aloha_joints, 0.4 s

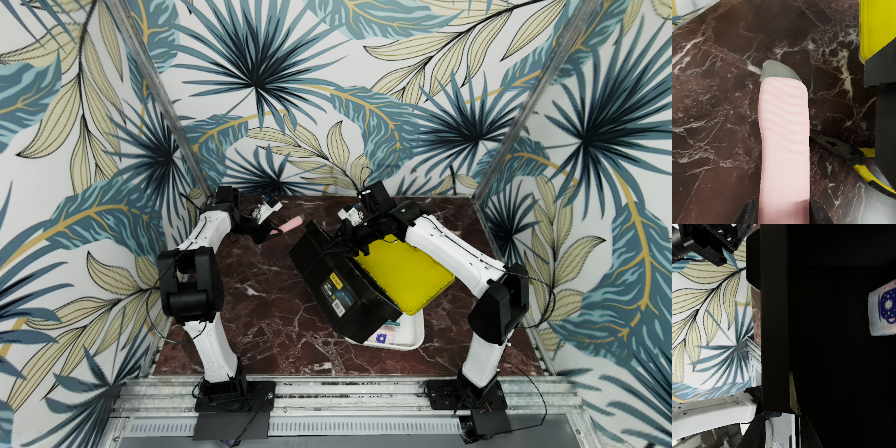R joints 36 106 101 -50 -40 48, 307 57 250, -4 78 -62, 1 -62 -79, 16. L joints 6 111 88 -43 44 49, 453 237 147, 35 -66 -66, -82 -56 13, 27. Camera -109 59 880, 63 -2 -78, -1 -100 2
[0.107, 1.941, 1.530, -0.748, 0.773, 0.860, 0.30, 0.635, 1.852, 1.767, -0.864, -0.700, 0.840, 0.18]

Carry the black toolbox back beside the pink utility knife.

[0.107, 1.941, 1.530, -0.748, 0.772, 0.860, 0.16, 0.637, 1.831, 1.765, -0.827, -0.727, 0.834, 0.00]
